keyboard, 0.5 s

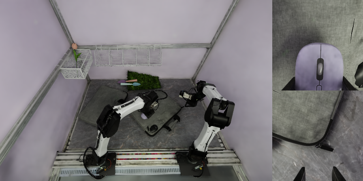R 425 792 503, -27 96 9, 51 6 86, 35. L 88 781 412, 17 97 15, 64 0 -77, 57. Camera 875, 0 77 64, 100 0 0

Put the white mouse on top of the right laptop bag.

R> d10 w12 i2 q14 l1 x1 L> d16 f13 w41 q6 x41
